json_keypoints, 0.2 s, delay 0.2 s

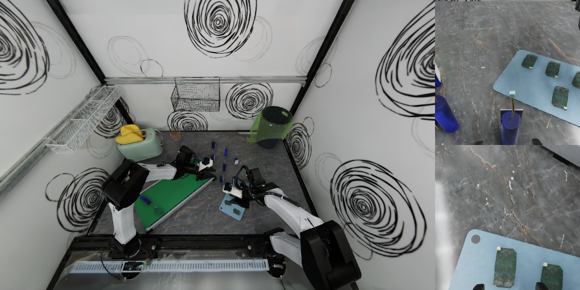R 200 -148 76, 13 62 -78, 97 -23 -2, 38. L 332 -50 95, -3 -93 -36, -100 3 2, 35. Camera -55 -71 801, 64 0 -77, 0 -100 0
{"right": {"points": [184.9, -221.7, 169.2, 171.8, -141.2, 76.5, 228.0, -154.3, 75.2]}, "left": {"points": [335.8, 62.3, 138.3, 304.5, -48.8, 95.5, 359.4, -50.3, 94.5]}}

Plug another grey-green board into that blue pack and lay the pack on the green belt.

{"right": {"points": [173.7, -214.8, 164.5, 164.0, -145.8, 62.7, 218.6, -163.0, 62.0]}, "left": {"points": [336.0, 62.2, 138.6, 304.3, -48.9, 95.8, 360.0, -50.4, 94.8]}}
